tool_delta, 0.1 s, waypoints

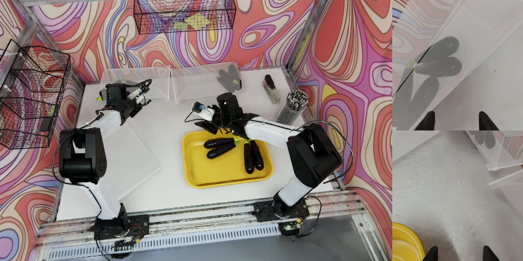R -5 737 484, -72 56 41, 35 -22 91, 43. L -307 764 610, 0 64 77, 66 58 -48, 39. Camera 865, -2 86 50, 100 3 0

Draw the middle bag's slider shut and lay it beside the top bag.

R453476459529495480501 L537533500481487529501
